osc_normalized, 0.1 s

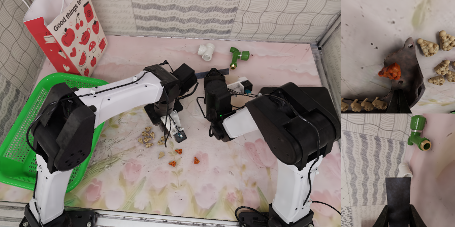R 468 -161 83, 97 -9 -23, -24 -16 -96, 26. L 330 16 34, 14 8 -99, -51 86 -1, 0. Camera -3 -23 711, 45 2 -89, 1 -100 -2

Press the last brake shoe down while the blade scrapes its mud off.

[0.000, 0.000, 0.000, 0.000, 0.000, 0.000, 1.00, -0.001, 0.004, 0.000, 0.000, 0.000, 0.000, 1.00]
